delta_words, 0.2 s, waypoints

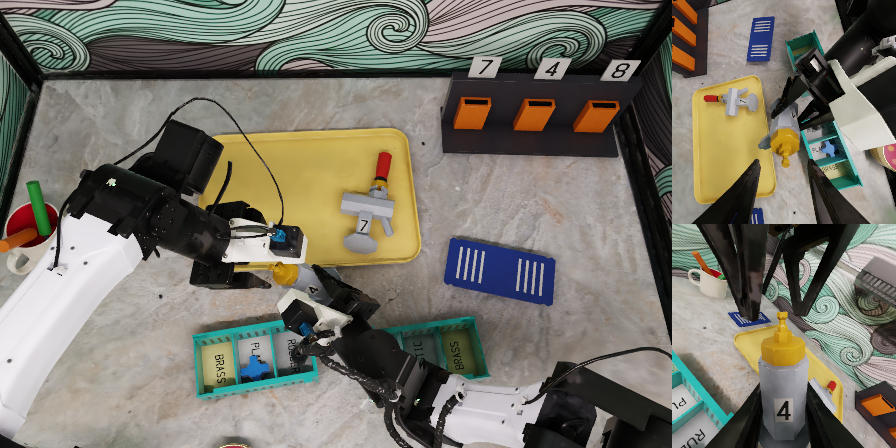R -35 755 268, -57 17 80, 65 -51 57, 40. L -89 691 272, 56 83 2, -13 12 -98, 52. Camera 901, 0 90 43, 100 0 0

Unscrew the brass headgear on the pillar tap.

R close 40 L right 7 down 8 near 1 tipright 2 open 1
